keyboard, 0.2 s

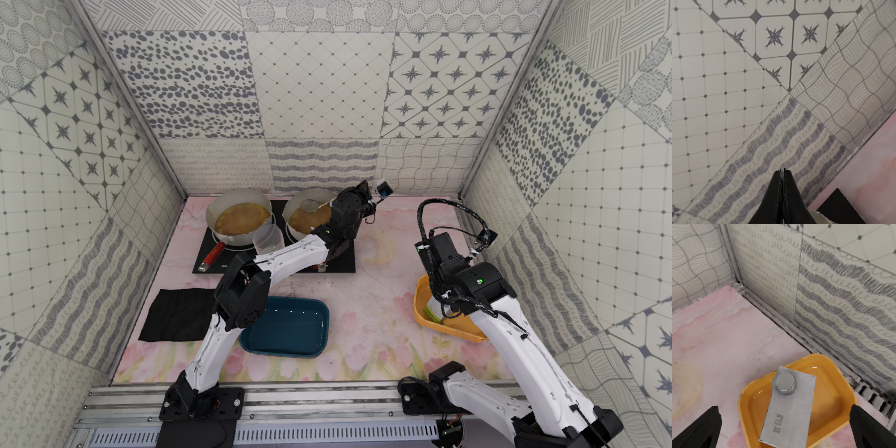R 318 602 360, 58 57 59, 72 -1 -70, 93. L 89 604 644, 29 -1 96, 67 72 -20, 4. Camera 890, 1 78 63, 100 -1 0

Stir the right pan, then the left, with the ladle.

L> a37 r5 s4 x4
